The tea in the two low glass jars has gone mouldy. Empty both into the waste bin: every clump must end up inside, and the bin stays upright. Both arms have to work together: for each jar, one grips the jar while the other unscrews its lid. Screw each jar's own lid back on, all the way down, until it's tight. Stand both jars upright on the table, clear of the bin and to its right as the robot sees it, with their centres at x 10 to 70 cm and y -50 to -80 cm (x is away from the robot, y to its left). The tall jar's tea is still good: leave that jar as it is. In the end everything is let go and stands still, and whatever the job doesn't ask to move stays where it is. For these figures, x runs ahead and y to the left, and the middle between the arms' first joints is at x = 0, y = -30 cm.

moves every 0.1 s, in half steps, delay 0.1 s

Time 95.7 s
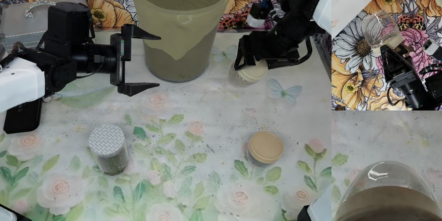C554 R550626372472593523595522523078 L495612363593528524503429570093

R553548515476490467490
R542538505480492472490
R544542500478492471490
R542540500478492471490
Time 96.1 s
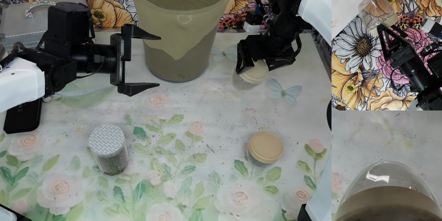C554 R554635378481597514596515523078 L495612363593528524503429570093

R542548514476492467490
R536538501479492472490
R534544489479492474490
R533536480481492478490
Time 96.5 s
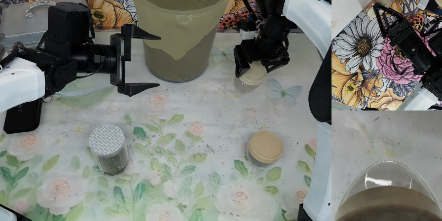C554 R557645385490599506597509522078 L495612363593528524503429570093

R528524480485492481490
R524528480488492484490
R520524477491492486490
R520522476494492487490
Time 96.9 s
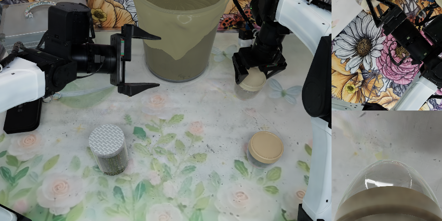C554 R559652386494600502597506522078 L495612363593528524503429570093

R520522471492492488490
R520516471492492488490
R519510474492492488490
R518508472492492488490
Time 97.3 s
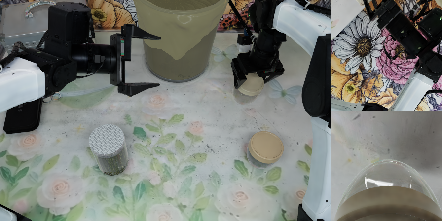C554 R559657386495600502598505522078 L495612363593528524503429570093

R517510470491492489490
R518512467491494489490
R520510467489494490490
R518504467489494490490
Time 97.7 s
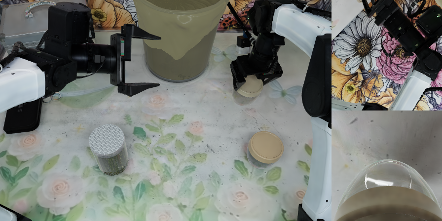C554 R559659386495600503598505522078 L495612363593528524503429570093

R518502467489492490490
R518502467489492490490
R518502467489492490490
R515502466489492490490
R515502466489492490490
R515502466489494490490
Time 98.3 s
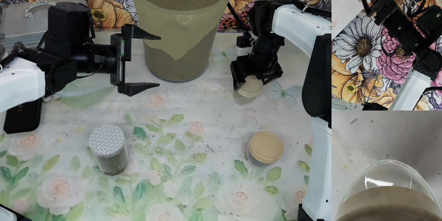C554 R559660386495600503597505522078 L495612363593528524503429570093

R514502469490496492490
R512502474490498492490
R508502479491500495490
R504500485494500496490
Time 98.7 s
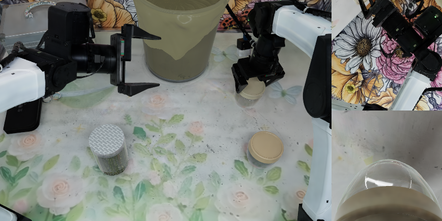C554 R561660384498600501597502525078 L495612363593528524503429570093

R501500493
hold
hold
hold
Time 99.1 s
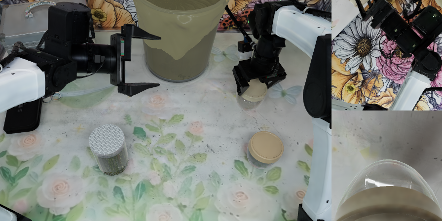C554 R561660383499600499597501525078 L495612363593528524503429570093

hold
R498498501501500502517
R498498501501500502517
R496498502501500502514
R496492511
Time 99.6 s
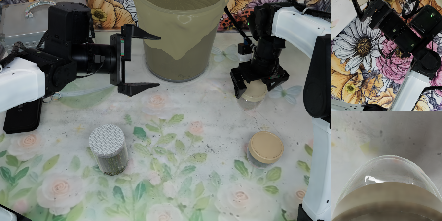C554 R561661381500600496597501525094 L495612363593528524503429570093

R498492514505500502500
R498492514505500502500
R498492514
R497494512
R498466510
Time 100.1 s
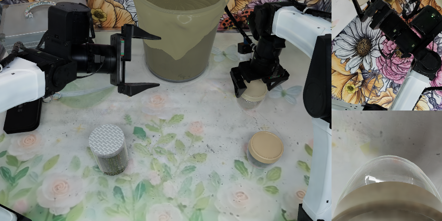C554 R561660382500600497597501525094 L495612363593528524503429570093

R498440505
R498420496
R500422480
R502426466493500499500
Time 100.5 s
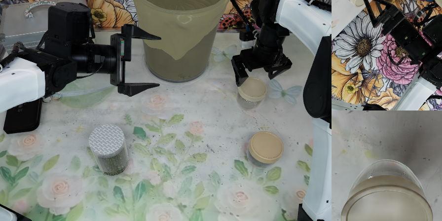C554 R561651385499600502597500525094 L495612363593528524503429570093

R502422462493500499500
R502438471
R502458475
R501478478
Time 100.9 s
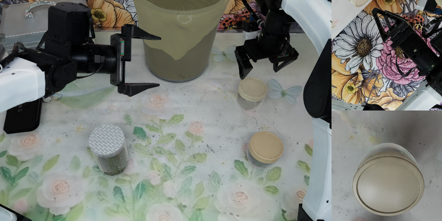C554 R561642383499600500597501525094 L495612363593528524503429570093

R501484484
R501486488
R500486491
R501486493
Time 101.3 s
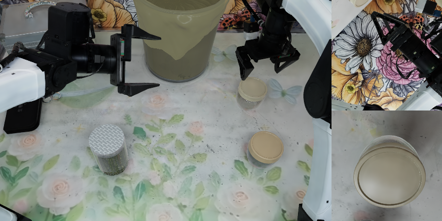C554 R561642381499600498597501525094 L495612363593528524503429570093

R499488494
R500496496
hold
R499506498
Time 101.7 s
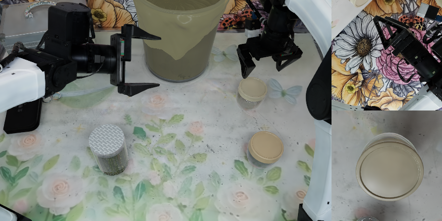C554 R561639381499600500597501525094 L495612363593528524503429570093

R499506498
R500506500
R498504501
hold
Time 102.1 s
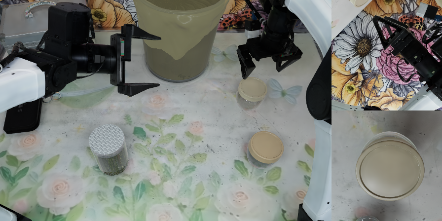C554 R561639380499600499597501525094 L495612363593528524503429570093

hold
hold
hold
hold
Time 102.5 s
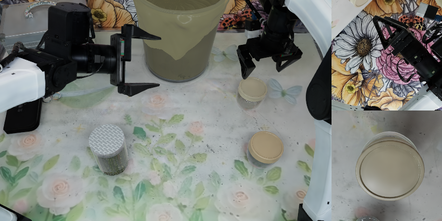C554 R561639380499600499597501525094 L495612363593528524503429570093

hold
hold
hold
hold
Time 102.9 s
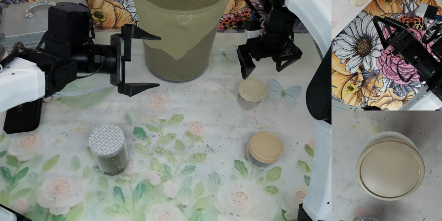C554 R561639380499600499597501525094 L495612363593528524503429570093

hold
hold
hold
hold
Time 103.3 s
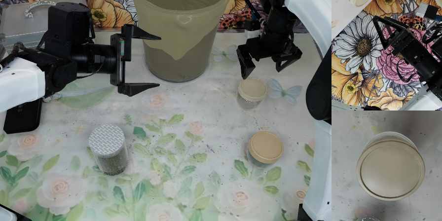C554 R561639380499600499597501525094 L495612363593528524503429570093

done
